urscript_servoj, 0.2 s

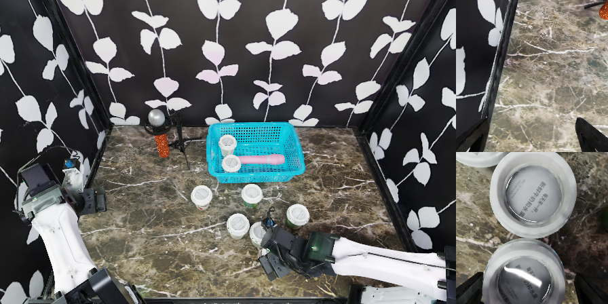R joints 64 71 41 -42 14 29, 146 -97 68, 34 17 -92, 51 -86 4, 94. L joints 39 69 62 -52 16 24, 258 455 190, 56 10 -82, 18 -98 0, 93. Camera -124 67 879, 64 -2 -77, 0 -100 2
servoj([1.1255, 1.2373, 0.7172, -0.7352, 0.2410, 0.5125]) # right
rq_move(0) # right
servoj([0.6753, 1.1986, 1.0902, -0.9141, 0.2789, 0.4221]) # left
rq_move(2) # left

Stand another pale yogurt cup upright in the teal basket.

servoj([1.1154, 1.2571, 0.6893, -0.6445, 0.2239, 0.4880]) # right
rq_move(0) # left
